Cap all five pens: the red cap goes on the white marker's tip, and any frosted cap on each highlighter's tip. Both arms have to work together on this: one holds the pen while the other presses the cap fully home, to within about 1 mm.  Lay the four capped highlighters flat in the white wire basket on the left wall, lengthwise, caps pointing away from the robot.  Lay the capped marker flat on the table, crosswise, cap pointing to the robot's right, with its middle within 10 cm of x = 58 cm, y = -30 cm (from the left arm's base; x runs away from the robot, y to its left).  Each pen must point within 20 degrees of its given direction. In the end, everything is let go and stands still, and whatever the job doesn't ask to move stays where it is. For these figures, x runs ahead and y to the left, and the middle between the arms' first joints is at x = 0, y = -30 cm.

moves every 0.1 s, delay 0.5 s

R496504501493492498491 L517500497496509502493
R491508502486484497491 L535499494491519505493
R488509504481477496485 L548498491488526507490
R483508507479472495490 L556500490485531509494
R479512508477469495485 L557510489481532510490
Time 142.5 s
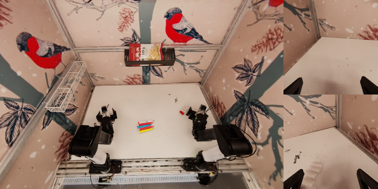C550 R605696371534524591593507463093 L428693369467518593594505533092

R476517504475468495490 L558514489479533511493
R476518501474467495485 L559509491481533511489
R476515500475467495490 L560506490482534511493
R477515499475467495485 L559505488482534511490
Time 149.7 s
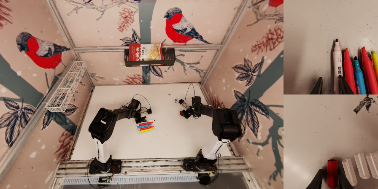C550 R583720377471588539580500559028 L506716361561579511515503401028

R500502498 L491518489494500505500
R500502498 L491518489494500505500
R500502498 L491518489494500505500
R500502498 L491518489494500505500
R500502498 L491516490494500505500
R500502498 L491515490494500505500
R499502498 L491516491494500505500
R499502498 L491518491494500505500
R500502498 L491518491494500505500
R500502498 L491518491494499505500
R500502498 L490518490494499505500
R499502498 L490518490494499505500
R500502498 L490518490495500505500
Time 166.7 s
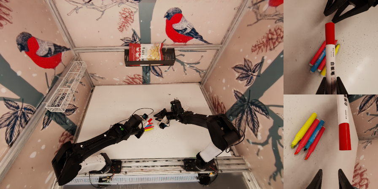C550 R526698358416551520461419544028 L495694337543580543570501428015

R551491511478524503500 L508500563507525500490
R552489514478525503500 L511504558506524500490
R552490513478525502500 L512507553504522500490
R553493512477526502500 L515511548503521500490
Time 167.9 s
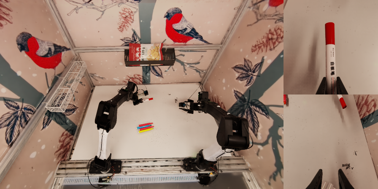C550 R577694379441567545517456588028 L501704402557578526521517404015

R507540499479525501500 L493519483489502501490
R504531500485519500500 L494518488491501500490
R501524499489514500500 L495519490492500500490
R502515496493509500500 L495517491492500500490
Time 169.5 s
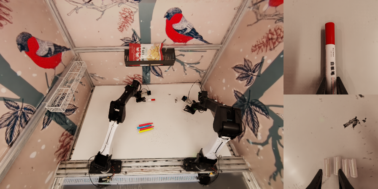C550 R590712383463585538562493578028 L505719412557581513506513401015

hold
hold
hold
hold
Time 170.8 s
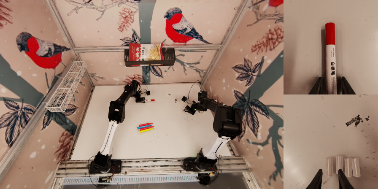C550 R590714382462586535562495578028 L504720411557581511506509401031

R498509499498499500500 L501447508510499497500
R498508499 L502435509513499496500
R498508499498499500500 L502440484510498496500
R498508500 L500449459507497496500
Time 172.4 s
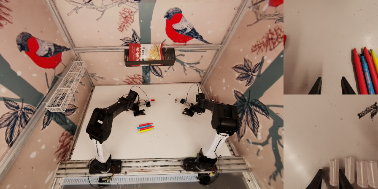C550 R588720380461587529561501579028 L503701363560579513512507401031

R501502500 L504534492501489498500
L505536503502490498500
L507524513505492497500
R501502499 L507514514506493497500
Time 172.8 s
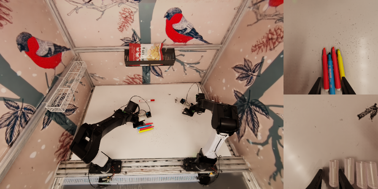C550 R588720380461587529561501579028 L503698340561578514515506401031

L505503512507495497500
L503498509507496497500
L501499506505496498500
L499500504504497499500
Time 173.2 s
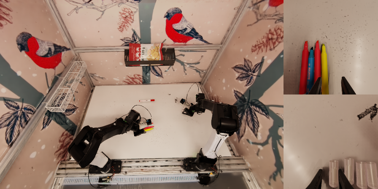C550 R588720380461587529561501579028 L504711335559580513521500402031

L499500504504497500500
L498500504504497500500
L499500503503497500500
L499498503503498500500
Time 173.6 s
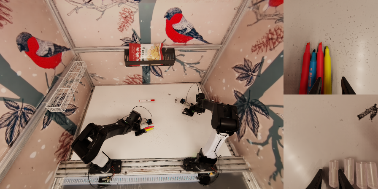C550 R588720380461587529561501579028 L505712337561578516523502403031

L501496503
L501496502
L500497501
L500498500
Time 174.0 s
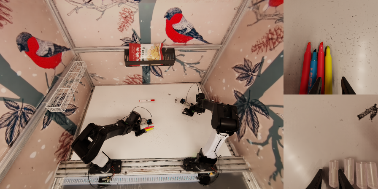C550 R588720380461587529561501579028 L505713337560578518525504403031

hold
hold
hold
R501501500499501500479 L499504498498500501494
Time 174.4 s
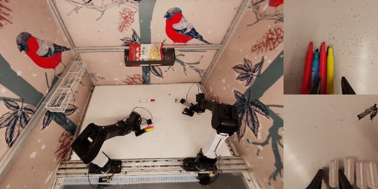C550 R588720380461587529561501579028 L505712338560577521526506404031

R501500500499501500479 L498509497497500502494
R501500499499501500490 L498513496496500502500
R501499499499501499494 L497516495495500503500
R502492500501501499494 L497519494494500504500
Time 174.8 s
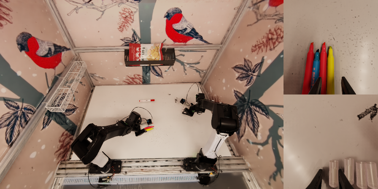C550 R588720380461587529561501579028 L505712338560577521526506404031

R502486502503501499494 L497519494494500504500
R502476505506501498490 L497518495494500504500
R503466507509501498490 L497517495495501503500
R503467507508501498490 L497515495495501503500
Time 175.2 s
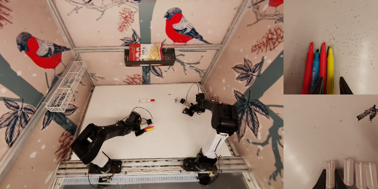C550 R588720380460587530561500579015 L505713338560577520526505404025

R503469506508501498490 L498514495496501503500
R503475505506501498490 L498513496496500502500
R503479505506501498490 L497513495496500503500
R503479505506501499490 L497512495496500502500
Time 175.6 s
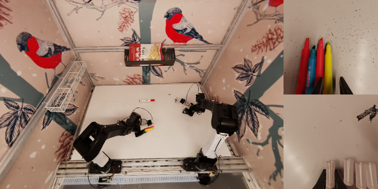C550 R588720380461587530561500579015 L504716337558580518526503403025

R503478505506501499490 L498510496496501502500
R502481505505501499490 L498510496496501502500
R502487503503501499490 L498509497497500502500
R502496502 L499508497497500502500
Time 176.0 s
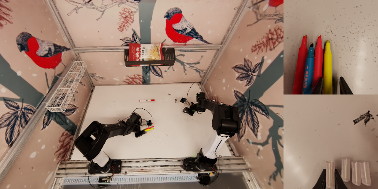C550 R588717381461586532561498579015 L504718337557580517526502403025

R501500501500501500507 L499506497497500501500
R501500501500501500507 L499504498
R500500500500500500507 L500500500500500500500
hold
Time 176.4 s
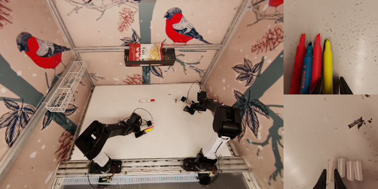C550 R588712382462585536561493579000 L504719336557581516526501403025

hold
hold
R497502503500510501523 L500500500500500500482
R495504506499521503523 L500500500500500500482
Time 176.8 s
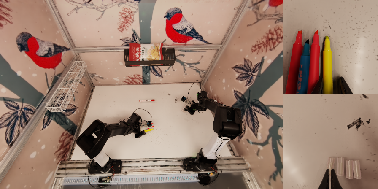C550 R588712382462585536561493579004 L503720336556582515526500403025

R494508504498519502512 L500500500500500500492
R496511503498513502500 L500500500500500500493
R501513502498508501500 L501493502502500498493
R502518499497504501500 L503486504504500497494
R500521496496502501500 L504476506506500495490
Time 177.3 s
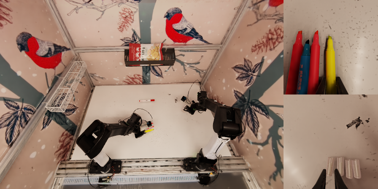C550 R588712382464585538566494575027 L503720336556582515526500403014

R500525495495501501500 L506467508509500493490
R499525494494501501500 L505471507508500494490
R500524494495501501500 L503481504505500496490
R500520495496501501500 L501491502502500498490
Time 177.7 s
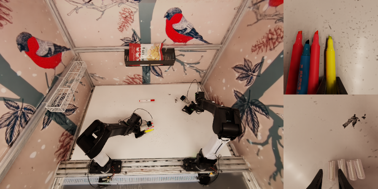C550 R587713383467586540573496568027 L503720336556581515526500403014

R500519495496501500500 L501493502
R499518495496500500500 L501493501
R499518495496500500500 L501493502
R499516496497500501500 L501493502
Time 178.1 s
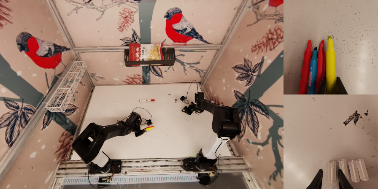C550 R587716382467586538574498567027 L505713338560578520526505404014

R499516496497500501500 L501494502
R499515496497500501500 L501495501
R499515496497500501500 L501497501
R499513496 L501498500
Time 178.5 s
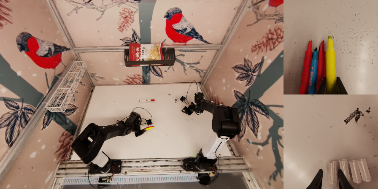C550 R587717382467587538574499567027 L505713338560578520526505404014

R499508497
R500503499
R500502499
R499502499
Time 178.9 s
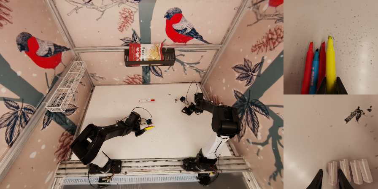C550 R587719382467587536574500567027 L505712338560577521526506404014

R499502498
R499502498
R499502498
R499502498
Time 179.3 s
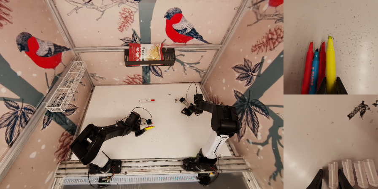C550 R587720382467587536574500567027 L505712338561577521526506404014

R499502498
R499502498
R499502498
R500502498
R500502498
R499501498
R499501498499500500480 L500494500499491500490
R500500498499500500480 L499488499498483501490
R500500498499500500491 L498484498497475502490
R500499498499500499494 L495486499495471503490
R501492500501500499494 L491489501494468504490
R501486502503500499494 L489490503494466505490
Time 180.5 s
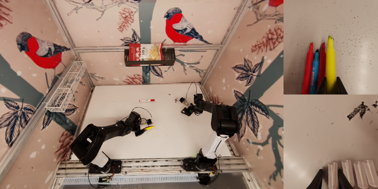C550 R587720382467587536574500567017 L505711338561576521527505404014

R502476504506500499490 L488488503494465505490
R502466506509500498490 L488487503494465505490
R496456504511498498490 L487493504496473505490
R491447505513495498490 L487500505498481505490
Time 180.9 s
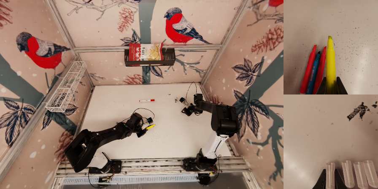C550 R587720382467587536574500567015 L507704336556577531546502411014

R481450503518487498490 L486506504499488505490
R470459498521479497490 L489506504500492504490
R463468494524473497490 L493504503501495504490
R460470497528471497490 L494503504502496503490
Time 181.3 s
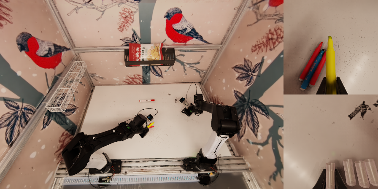C550 R587718381467587536574500567014 L507698335546579540568498427014

R459467502531470498490 L496503503502497503490
R459464505533470498490 L498502502
R458463506534469498490 L499502501
R458463505535469499490 L499503500
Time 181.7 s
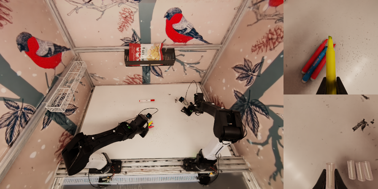C550 R579712377462584539564494577014 L505699335541581542574498433014

R458464504534469499490 L500503500
R457464503534469500490 L500503499
R457463502534469500490 L500503499
R456463500535470500490 L500502499
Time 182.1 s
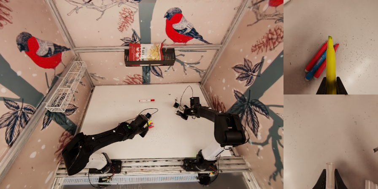C550 R567711371450577540540479589014 L504699336538581544576500435014

R456464499534470501490 L500502499
R456464499534470501490 L500502499
R457464499534470502490
R457467497533470502490
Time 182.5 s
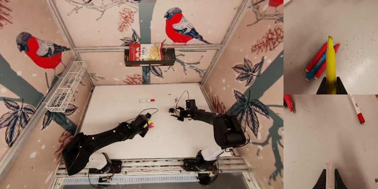C550 R555710368438569537513462591014 L504699336538581545576501435014

R457470495532470501490
R456474495531470501490
R460475496527474502490
R463474498524478503490
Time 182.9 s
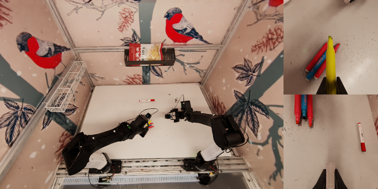C550 R542707364428561532487443581014 L504700336537581544576501435014

R468474499519483504490
R471476498515487505490
R479477503513492505490
R486476508512495505490
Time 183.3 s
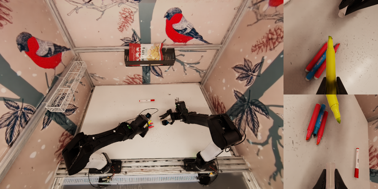C550 R531706358420557520465430562014 L504700336537581544576501435014

R491476511511497505490
R492477511510498505490
R492477511510498505490
R492477511509498504490
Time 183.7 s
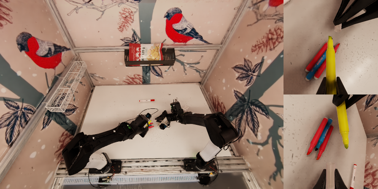C550 R523706354418555512457425551014 L504700336537581544576501435014

R493479510509498504490
R494482508507499503490
R497488503504499502490
R498492501
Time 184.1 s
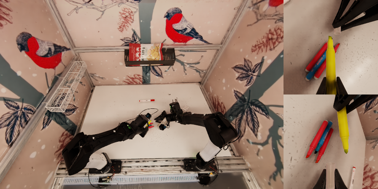C550 R523705354417554512457424549014 L504700336537581544576501435014

R499493501
R500496501
hold
hold
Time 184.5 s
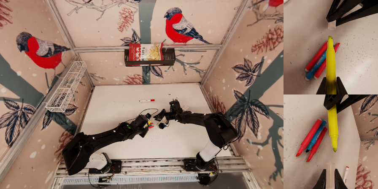C550 R521702356415552514459420544014 L504700336537582544576501435014

hold
hold
hold
hold
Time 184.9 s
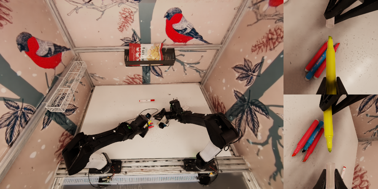C550 R521700357415550515460419542014 L504700336537582544576501435014

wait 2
R497501496
R493501493500498500490
R491501490500497500490
R490501490500497500490
R490501490500497500490
R490501490500497500490
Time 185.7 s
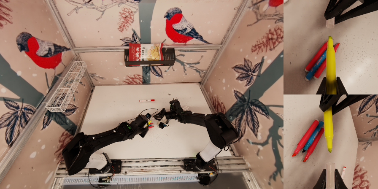C550 R521700356415551514459419543014 L504700336537582544576501435014

R490501489500497500490
R490500490500497500490
R490501489 L502498501501501499490
R490501488500499500490 L504496503502501498490
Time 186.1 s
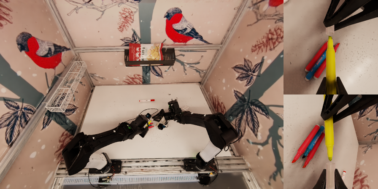C550 R518700353414551511457419541014 L504700336537581544576501435014

R486497480498495503490 L513485510505501493490
R485494474497491506490 L522475516510501488490
R482491465495486508490 L530462523514501483490
R478488456493482511490 L538450529518501478490
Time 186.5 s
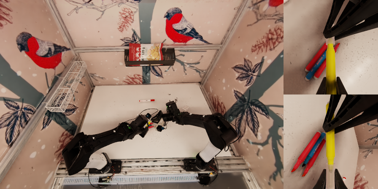C550 R515700350414551507456419539014 L503700336537582544576501435014

R477487449491479512490 L543441533520501475490
R476486443489477512490 L547432536523501472490
R476486444489477512490 L547432536522501472490
R477486444489477512490 L547433535522502472490
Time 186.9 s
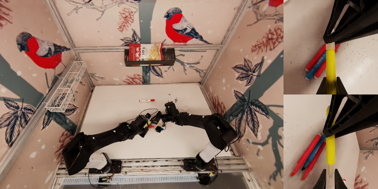C550 R513700349415552507455420539014 L503700336537582545576501435014

R477486444489477512490 L547433535522502472490
R477486444489477512490 L546433535522501472490
R477486444489477512490 L546433536522501472490
R477486444489477512490 L546433536522501472490
R477486444489477512490 L546433536522501472490
R477486444489477512490 L546433536522501472490
R483490461493485509490 L533455525516501481490
R489495479497492506490 L519477514509501489490
R495498489498497503490 L510488507504502495490
R501501498499501501490 L501500499500502500490
R501501498499501501515
R501501498499501501515 L501499499
R506499500499501501512 L499499498
R510498502 L496499496
R524496509499504501500 L487487489501498501490
R537495516499508500500 L479474482503496501490
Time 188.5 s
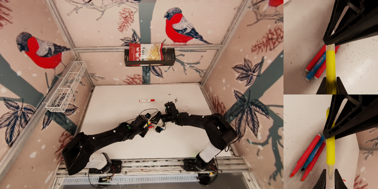C550 R513700349415551507455420538016 L503700336537581545576501436014

R546495521499511500500 L462459485505492502490
R548498518497512499500 L447453493505489504490
R550504515489516499500 L435453503505486507490
R553508514482520499500 L431451510504485508490
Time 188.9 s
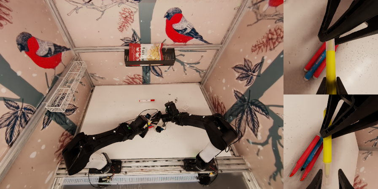C550 R514699349414551507456419539028 L503700335538582544576500435014

R555509514478523500500 L431447512505486508490
R556509514475525501500 L431446510505488509490
R554506516475526501500 L432448507505490509490
R554503518475527502500 L434449504504491509490
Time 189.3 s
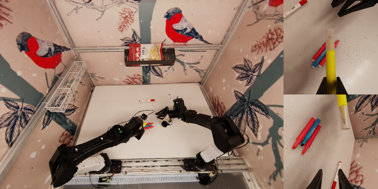C550 R529694359416549521463418544028 L493686331537578551579501439014

R554503519475528501500 L437449502503493508490
R556506519474529501500 L440449501503494507490
R557511518472529500500 L442448501503495506490
R558516518471529501500 L445450501502496505490
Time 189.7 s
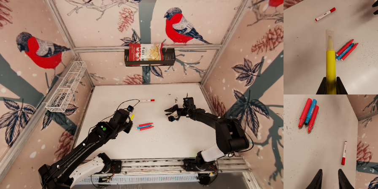C550 R547695366422554532477429566028 L473668337525574562589508455014

R558520516469530501500 L448450502502497505490
R558521515469530501500 L451450502503498504490
R554524513470530501500 L451454503503499504490
R550529512470530501500 L450456502504498503490
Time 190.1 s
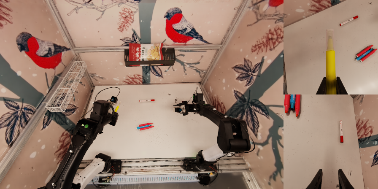C550 R564690375431559543499440580028 L450651341510571570594515471014

R538542507470531501500 L448462502504498503490
R529551504470531501500 L449465501504498504490
R517558500472530501500 L450473501501498504490
R512558501475528500500 L452480501498497505490
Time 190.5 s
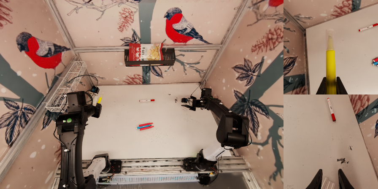C550 R582690384443567547524459588028 L429634344498568573597520484014

R507548501481522499500 L453487500496496505490
R505540500486517499500 L452492499495495506490
R506530498490512498500 L455496497495495505490
R506524496493509498500 L457498496496495505490
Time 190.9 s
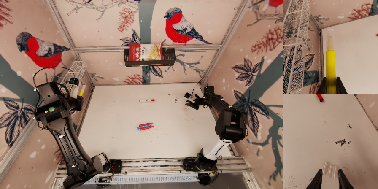C550 R591699387454578543548481586028 L407623346487566574597524496014

R504523494493506498500 L468499495496496504490
R503522493494504499500 L478498494497497504490
R502522493494503499500 L491496494498498503490
R502522493494502499500 L497495493499499503490
